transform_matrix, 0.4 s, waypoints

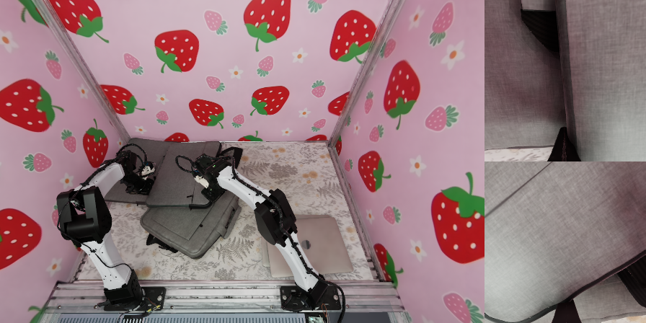R 363 46 91, 18 18 -97, 79 -61 3, 0. L 400 351 55, 14 -13 -98, -14 -98 11, 0. Camera -92 -88 879, 63 1 -78, 0 -100 -2
right matrix: 0.580 0.794 0.180 0.363 0.773 -0.607 0.184 0.046 0.256 0.032 -0.966 0.091; gripper: 0.000
left matrix: 0.981 -0.139 0.136 0.400 -0.122 -0.984 -0.128 0.351 0.152 0.109 -0.982 0.055; gripper: 0.000

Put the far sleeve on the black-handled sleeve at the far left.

right matrix: 0.565 0.815 0.128 0.358 0.796 -0.579 0.174 0.055 0.216 0.004 -0.976 0.071
left matrix: 0.979 -0.124 0.160 0.399 -0.106 -0.988 -0.116 0.350 0.172 0.097 -0.980 0.063
